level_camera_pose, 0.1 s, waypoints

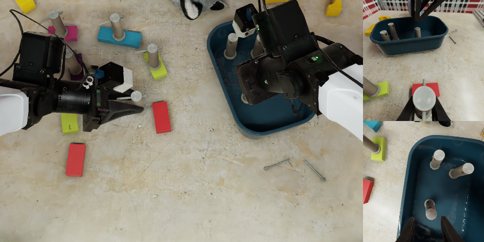R 123 742 372, -22 88 42, 90 1 44, 33. L -87 770 331, 90 43 9, 9 2 -100, 20. Camera 853, 0 93 36, 100 0 0
R531686343478588542590501544033 L478693333590543509509502400020

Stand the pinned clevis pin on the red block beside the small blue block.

R532687343479588542590500543033 L478693332590542506507499400000
